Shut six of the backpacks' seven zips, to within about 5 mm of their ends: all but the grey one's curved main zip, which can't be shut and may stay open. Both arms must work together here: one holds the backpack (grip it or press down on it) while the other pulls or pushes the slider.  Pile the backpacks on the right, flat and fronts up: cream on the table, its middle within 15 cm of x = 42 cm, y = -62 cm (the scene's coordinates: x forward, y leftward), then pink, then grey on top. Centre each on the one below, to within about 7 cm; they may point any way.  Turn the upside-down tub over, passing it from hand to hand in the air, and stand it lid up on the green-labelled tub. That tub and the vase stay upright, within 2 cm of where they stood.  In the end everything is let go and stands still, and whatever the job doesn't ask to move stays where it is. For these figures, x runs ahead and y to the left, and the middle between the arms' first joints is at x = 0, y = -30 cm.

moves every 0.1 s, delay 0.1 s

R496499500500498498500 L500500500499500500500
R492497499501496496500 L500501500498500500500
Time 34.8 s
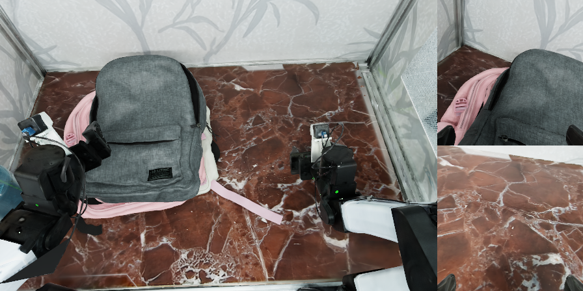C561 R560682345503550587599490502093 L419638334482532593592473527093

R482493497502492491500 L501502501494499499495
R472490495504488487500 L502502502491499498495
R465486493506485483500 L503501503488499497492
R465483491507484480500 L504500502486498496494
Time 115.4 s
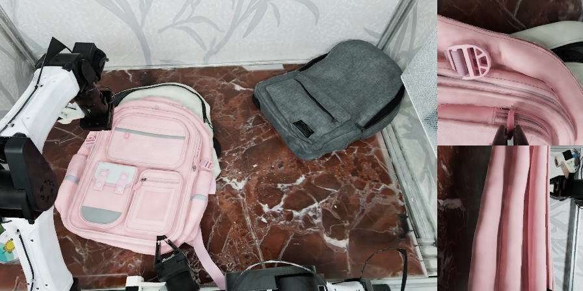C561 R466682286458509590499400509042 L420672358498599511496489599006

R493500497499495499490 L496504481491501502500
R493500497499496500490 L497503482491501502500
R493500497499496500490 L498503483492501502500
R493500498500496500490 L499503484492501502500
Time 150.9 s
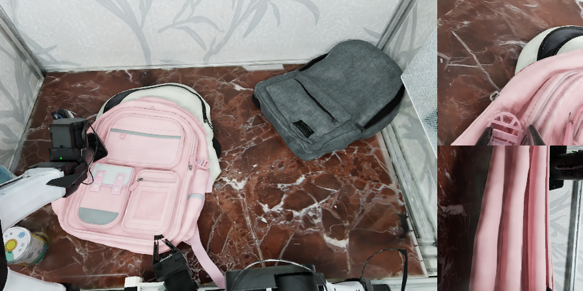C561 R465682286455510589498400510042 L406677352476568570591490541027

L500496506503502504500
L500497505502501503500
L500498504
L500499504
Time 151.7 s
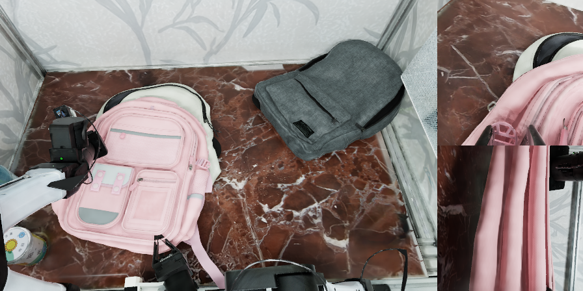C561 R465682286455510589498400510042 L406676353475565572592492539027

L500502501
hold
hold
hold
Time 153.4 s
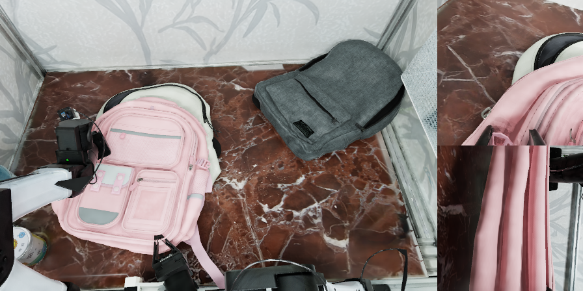C561 R465682286455510589498400510042 L406679356473562574591493540027

L505521491496501498500
L505522491495502498500
L505522490495502498500
L506522489494502498500
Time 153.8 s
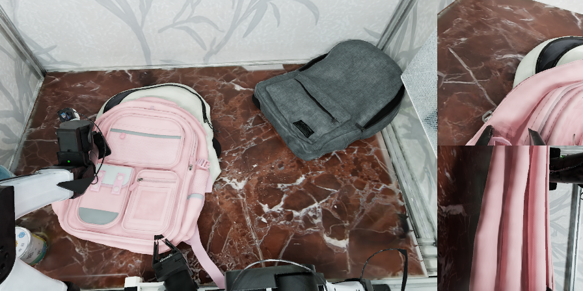C561 R465682286455510589498400510042 L406680356472560575591493541027

L506522489494502497500
L506521489493502497500
L507521488493503497495
L506521488493503497495
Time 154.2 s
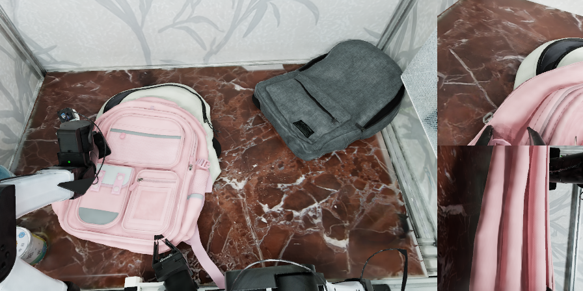C561 R465682286455510589498400510042 L406680356471560575591492541025

L506521488493503498494
L505521488492502498494
L505520488492502498494
L504518489492502499494
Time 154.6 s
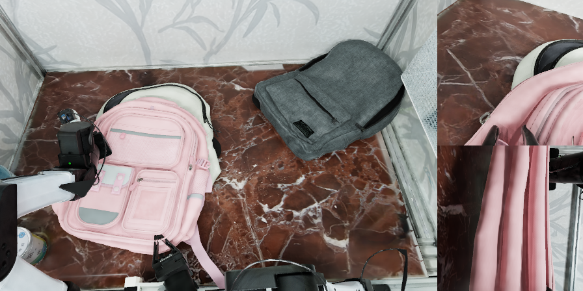C561 R465682286455510589498400510042 L406680356472559576591490540016

L504518488492502499494
L503517488492502499495
L504516489492502499495
L504515490493503499495
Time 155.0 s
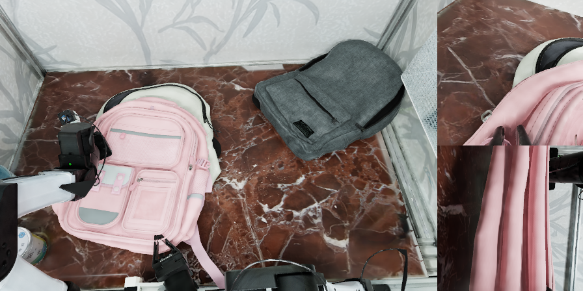C561 R465682286455510589498400510042 L406681356472559575591491541007

L505514492493503499495
L506512493494503499500
L505510494495503499500
L505510494495503499500
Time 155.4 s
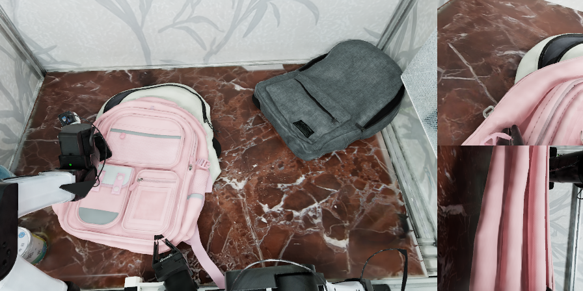C561 R465682286455510589498400510042 L406682355472560575591491541000

L505510494495503499500
L505510494495503499500
L505510494495503499500
L505510494495503499500
L505510494495503499500
L505510494495502499500
L505510494495503499500
L505510494495503499500
L505510494495503499500
L505510494495503499500
L505510494495503499500
L505510494495503499500
L505510494495502499500
L505510494495502499500
L504504495495503499500
L503498496495503499500
L501491499491506498500
L499483502488508497500
L497483505484512497500
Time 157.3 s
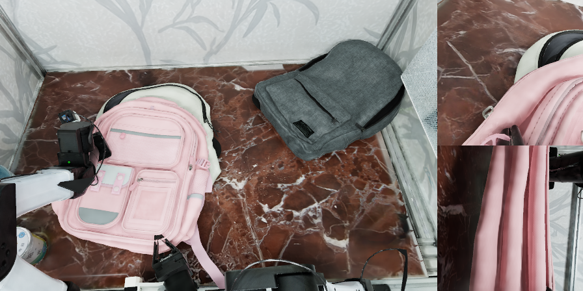C561 R465682286455510589498400510042 L406682355476566571592492539000

L495483508483514497500
L494483509484515497500
L493483513485516498500
L491483515486516498500
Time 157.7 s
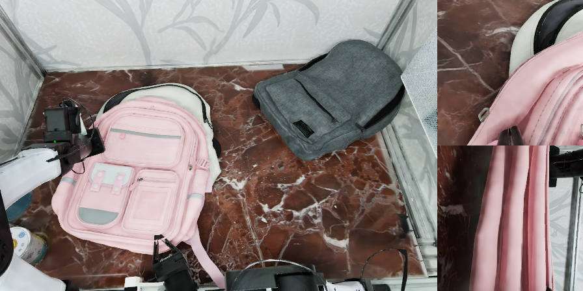C561 R465682286455510589498400510042 L406683356491583554596493527000

L489481518487516499500
L488481519489516499500
L487480521490516499500
L487482522491516500500
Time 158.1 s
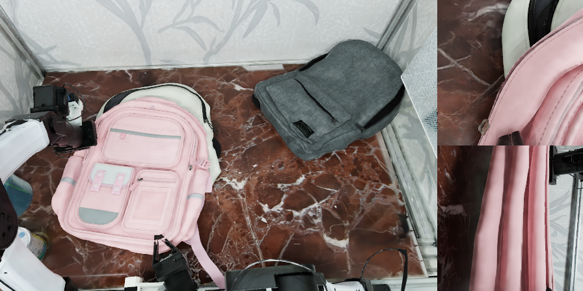C561 R465682286455510589498400510042 L405683357505594533598490514000

L486484523492516500500
L487491522499512502500
L487497520505508504500
L485497515510504505500
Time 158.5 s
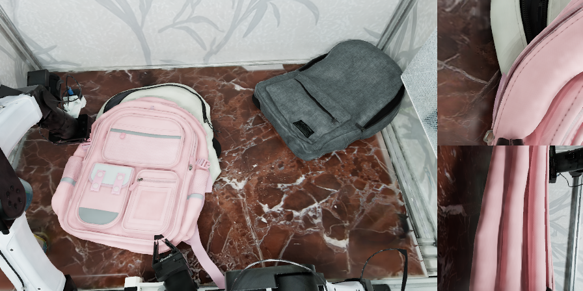C561 R465682286455510589498400510042 L404684358514597518599485504000

L483497511510502506500
L482496506510501506500
L481494503510500506500
L481492500508500507500
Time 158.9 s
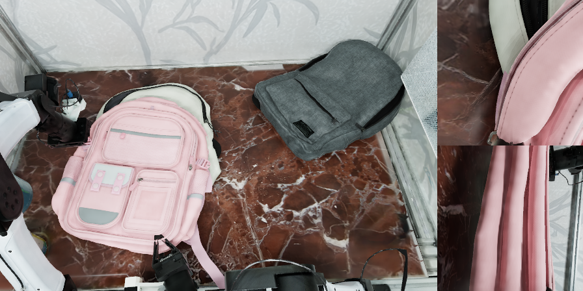C561 R465682286455510589498400510042 L403685357515597521599484501000

L481491497507499507500
L481490498505499507500
L482487502507499507500
L481484504508499508500
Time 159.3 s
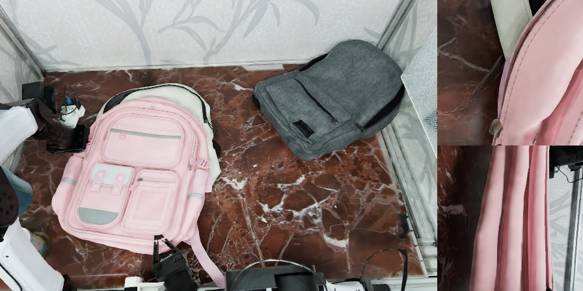C561 R465682286455510589498400510042 L403687353516597520599483500000

L481485501508499508500
L479484503508498508500
L475480508510498510500
L472479511511497511500
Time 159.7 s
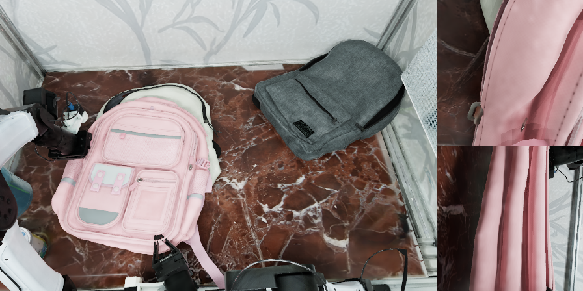C561 R465682286455510589498401510042 L405688348521596517598479499000

L471478513511497512500
L470478516511497512500
L470477519512497513500
L470477519512497513500
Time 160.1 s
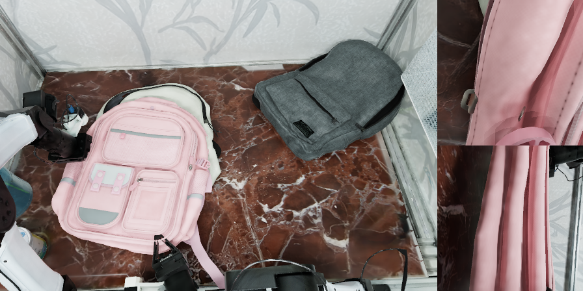C561 R465682286455510589498401510042 L406689347522596516598478499000

L470477520512496513500
L470477520512496513500
L472479520512497512500
L478482518510498510500
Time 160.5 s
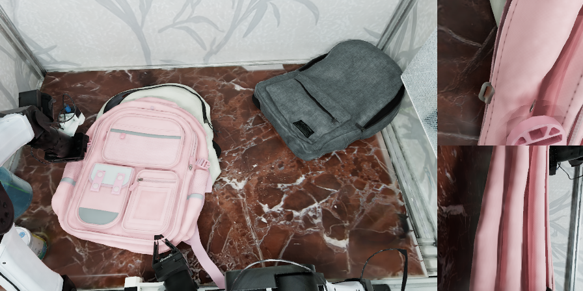C561 R465682286455510589498401510042 L401686347517597519598483500000

L487488516508499508500
L495492513506500504500
L500493510504500502500
L502494507503501500500
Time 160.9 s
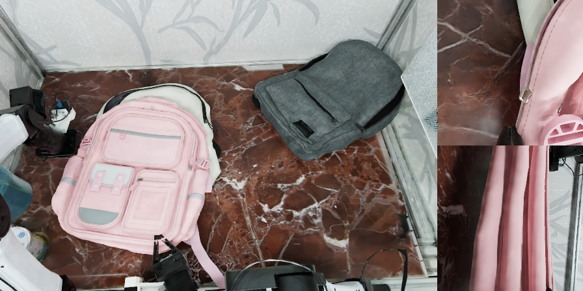C561 R465682286455510589498401510042 L397684349509597524599490501000

L503495505
L503498502
L503500500
L503501499
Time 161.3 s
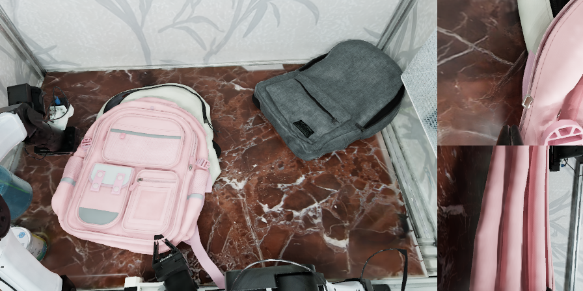C561 R465682286455510589498401510042 L397683351509596526600491501000

L503501499
L503501499
L502501499
L502501499
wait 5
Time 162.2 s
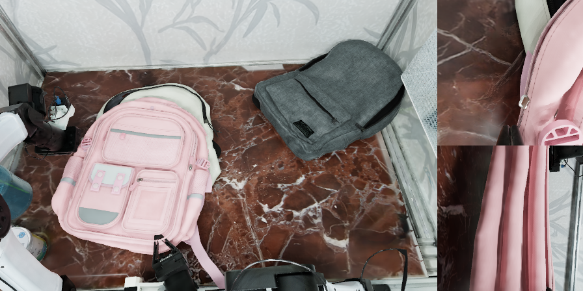C561 R465682286455510589498401510042 L397683351509596526600490501000

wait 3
L500499500499500500509
L500496501499500500509
L502491506500500500525
L504487511500499500518
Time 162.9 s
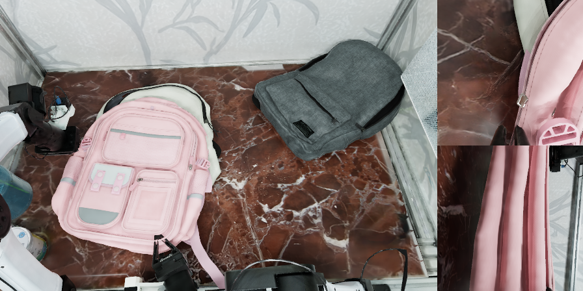C561 R465682286455510589498401510042 L398682351510596526599490500016

L506492514500499500511
L507499514
L505509510496498499500
L503515506495498499500
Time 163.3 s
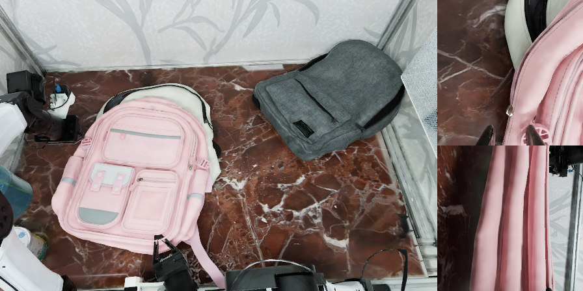C561 R465682286455510589498400510042 L400676357510595530600491498026

L501519502495497499500
L500519500496497500500
L499520500496498500500
L499520500496498500500
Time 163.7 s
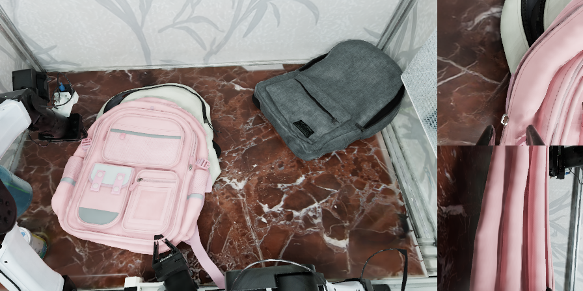C561 R465682286455510589498400510042 L401678358510595528599490498026

L498521500497498500500
L498520500497498500500
L498518500498498500500
L498519499497498500500
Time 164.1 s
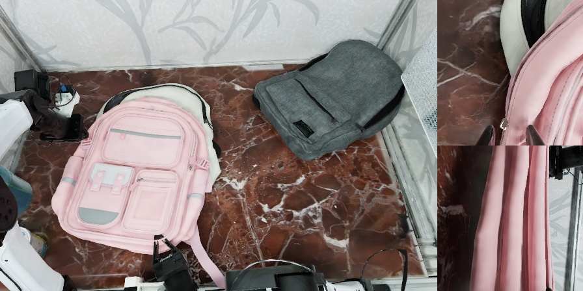C561 R465682286455510589498400510042 L401679358510595528599490498026

L498519498496498500500
L498518498496498500500
L498518498496498500495
L499517498497498500495
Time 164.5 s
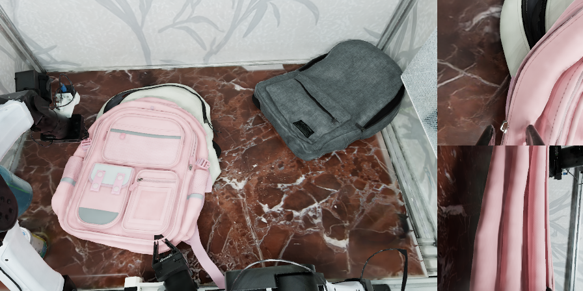C561 R465682286455510589498400510042 L401680358510595528599490499025

L498514498497498500494
L499509498498498501494
L498503499499499501494
L499501500500499501494
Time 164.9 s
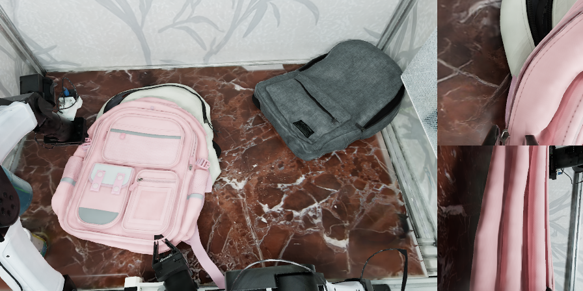C561 R465682286455510589498400510042 L401683358511596526599489500016

L499500500500500501494
L500500499500500500495
L500500499500500500495
L501500499500501499495
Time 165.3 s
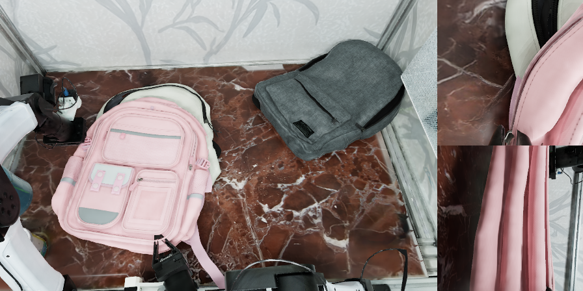C561 R465682286455510589498400510042 L400683358509596526600491501009

L502500499500501499495
L502500499500501499495
L502500499500501499495
L502500499500501499507
hold
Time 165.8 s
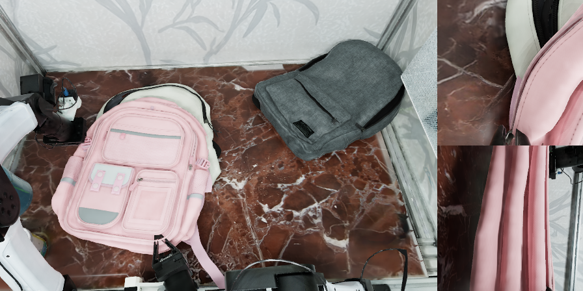C561 R465682286455510589498400510042 L400683358509596526600491501008

hold
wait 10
L501500497
L501500494499499499500
L500500490499498500500
